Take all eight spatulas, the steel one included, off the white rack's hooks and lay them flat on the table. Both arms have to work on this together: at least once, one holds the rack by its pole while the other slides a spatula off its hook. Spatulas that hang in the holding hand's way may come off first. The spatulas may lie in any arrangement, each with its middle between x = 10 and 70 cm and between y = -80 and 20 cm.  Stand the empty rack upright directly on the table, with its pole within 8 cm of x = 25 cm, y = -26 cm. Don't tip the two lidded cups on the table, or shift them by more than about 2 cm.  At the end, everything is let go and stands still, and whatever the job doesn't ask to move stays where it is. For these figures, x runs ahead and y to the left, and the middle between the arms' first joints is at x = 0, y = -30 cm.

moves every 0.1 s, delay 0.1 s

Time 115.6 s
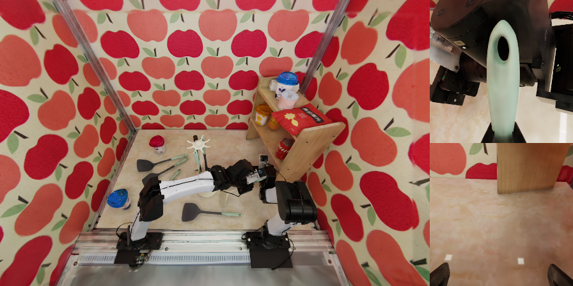C550 R563702381498529596600502502091 L546678338567570526523514404015

L500501498500500500486
L500501498499501500486
L500501498
L500501498
L499498499
L498496499
L495490499500500499490
L492483499
L490472499502501498490
L488461499504503497490
L490441500509506493490
L494420500514509488490
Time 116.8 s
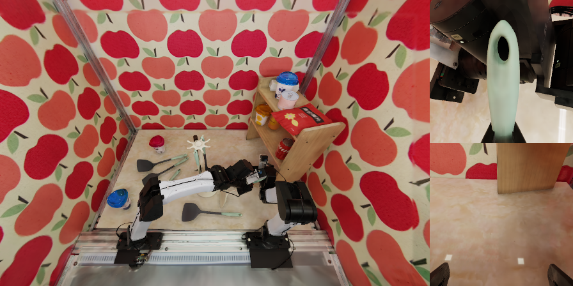C550 R563702381498529596600502502091 L545678337565571526522515404015

L496403499521513485490
L495396499526515484490
L491400499530516487490
L488406499533516490490
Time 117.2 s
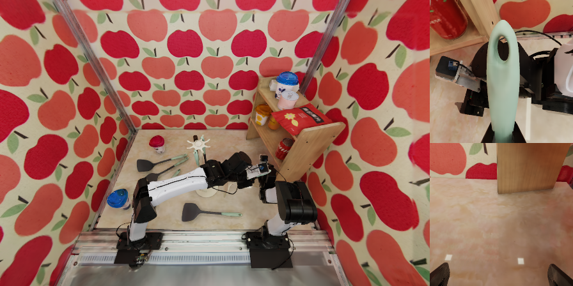C550 R563702381498529596600502502091 L545657337575559529515528405015

L485416500535515494490
L482424501536514498490
L478437503536513503490
L476446504536513507490
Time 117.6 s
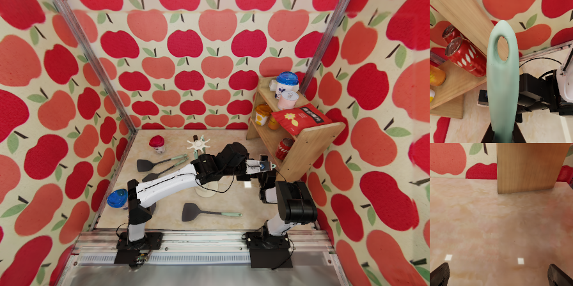C550 R563702381498529596600502502091 L545638337583546532503554416015

L474461507535512511490
L474472509534511515490
L475488513532510519490
L477500515530510521490
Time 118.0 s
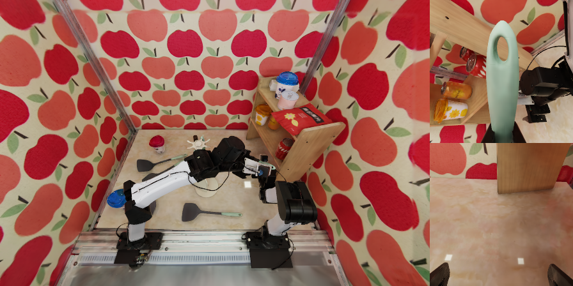C550 R563702381498529596600502502091 L541630336583545534486575436015

L482519517526511525490
L486535519523511529490
L489549519518512532490
L489558518515513533490
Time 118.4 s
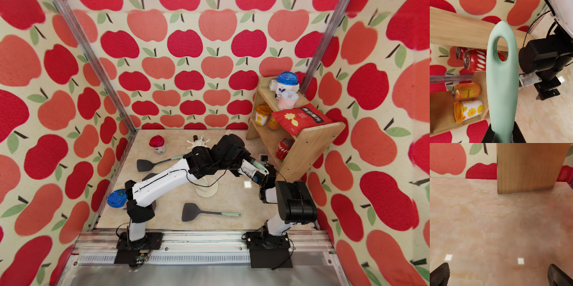C550 R563702381498529596600502502091 L538635339576554536462582457015

L487566515510513533490
L486569513507513532490
L486569511503513530490
L487568509501512528490
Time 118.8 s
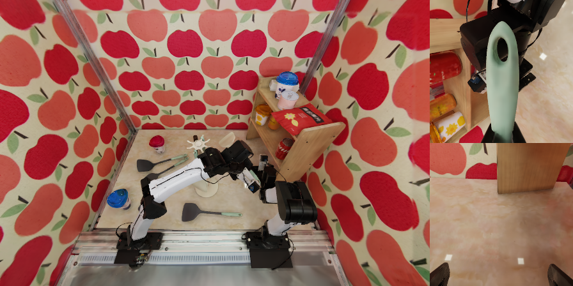C550 R563702381498529596600502502091 L538657342560574531433568469015

L486568507497510526490
L485568504495509524490
L484568501492507522490
L482568499491505521490
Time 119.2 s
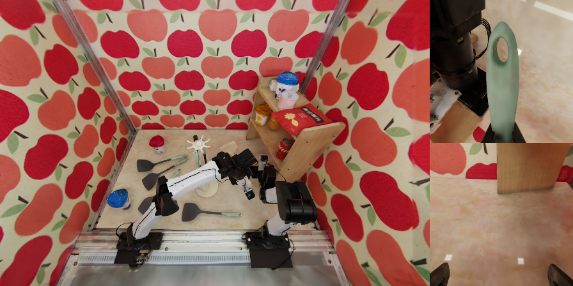C550 R563702381498529596600502502091 L537681343542588523416547473015

L483566497489503519490
L483562496489502517490
L484555496490501513490
L484548497492501511490
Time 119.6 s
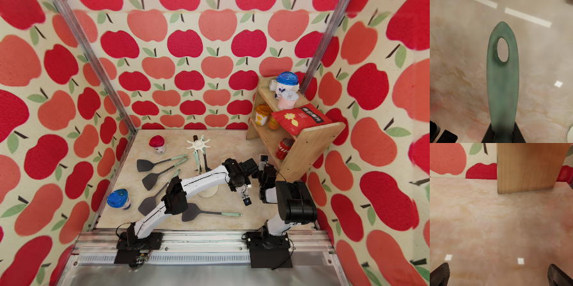C550 R563702381498529596600502502091 L535703341526596513408528472015

L486541499494501507490
L488539501496500505490
L489534502497500504490
L492527504498500503490
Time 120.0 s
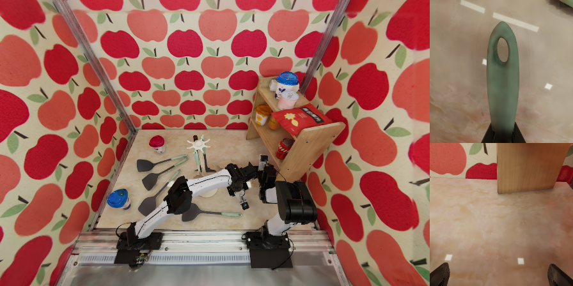C550 R563702381498529596600502502091 L532716339519598508407521471015

L494518505
L492514504
L489512503498500503490
L488511501497500504490
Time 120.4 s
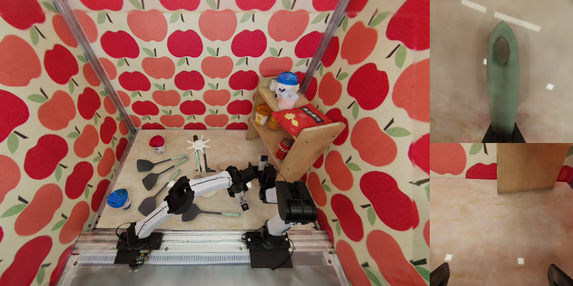C550 R563702381498529596600502502091 L534720340521597509407523471015

L487509500496500504490
L486508500496500504490
L486508499496500504490
L486508499496501504490
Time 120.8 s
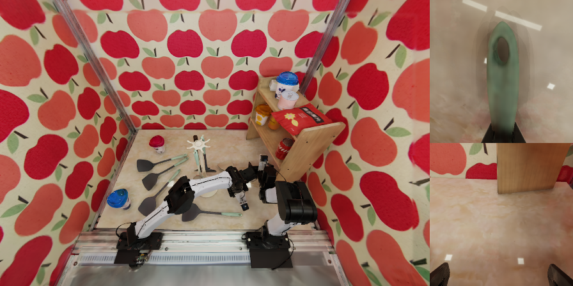C550 R563702381498529596600502502091 L534720340521597510407523471015

L487506499496500504490
L490502499496500503490
L493501497497500503490
L495501496498500502490
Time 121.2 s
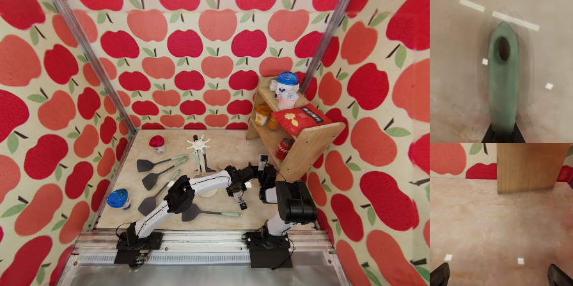C550 R563702381498529596600502502091 L532722342519598509407521471015

L498500495
L500500496
L500500496
L500500496
L500500497
L500500497
L500500497
L500500497
hold
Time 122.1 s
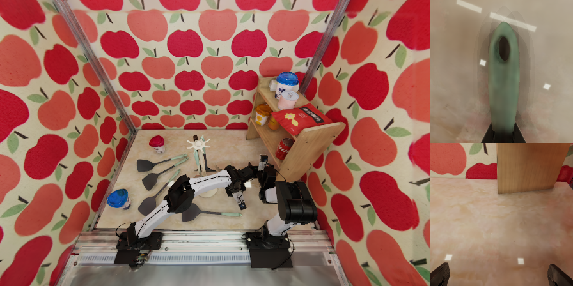C550 R563702381498529596600502502091 L531722341518598507406519471015

hold
L501497500
L501497501
L501497501
L501497501
L501497500
L501497500500500499514
L501497501500500500514
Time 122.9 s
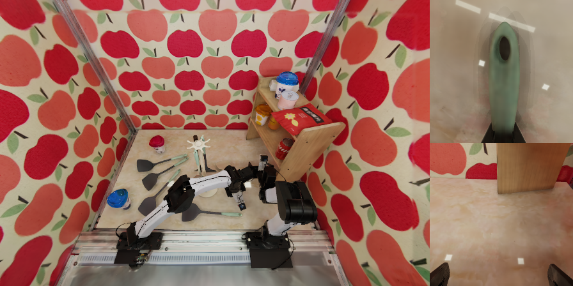C550 R563702381498529596600502502091 L530723341517598507406519470015

L501497501500500500512
L503496504
L506496506503501498500
L506497506503501498500
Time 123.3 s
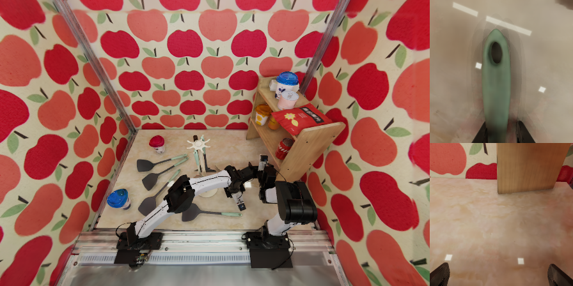C550 R563702381498529596600502502091 L529723339516599504406517469027

L504497506503501498500
L503498504503501499500
L502485504
L501470503
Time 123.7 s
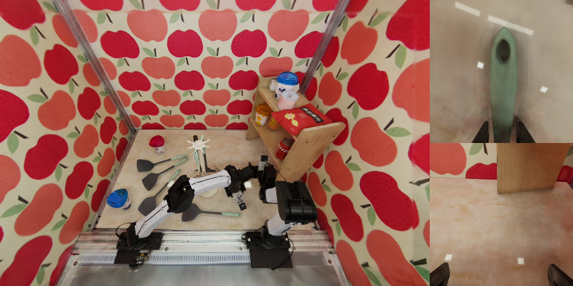C550 R563702381498529596600502502091 L530721340517598505407518469027

L495455502506494499500
L486451498509487501500
L476449492513478498500
L476442490518471493500
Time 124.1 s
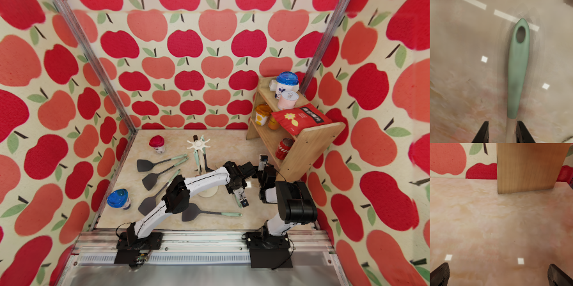C550 R563702381498529596600502502091 L530709341519597512409522465027

L479440490521468485500
L488439496523466477500
L491443500522466471500
L493445502520466467500
